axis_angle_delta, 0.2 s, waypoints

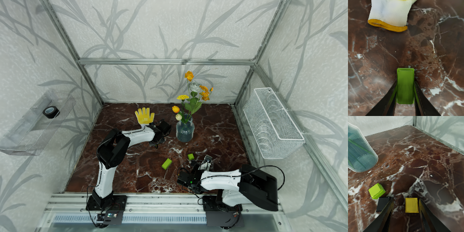R 184 -223 55, 76 -34 -56, -45 -89 -7, 50. L 373 78 15, 38 16 -91, 36 -93 -1, 31. Camera -120 -52 886, 64 0 -77, 1 -100 0

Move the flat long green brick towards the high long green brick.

right position: 0.0 0.1 1.2; rotation: 0.12 0.99 0.07 12.0; gripper: 5.0
left position: 0.0 0.0 0.0; rotation: 0.34 0.20 0.92 0.9; gripper: 1.8
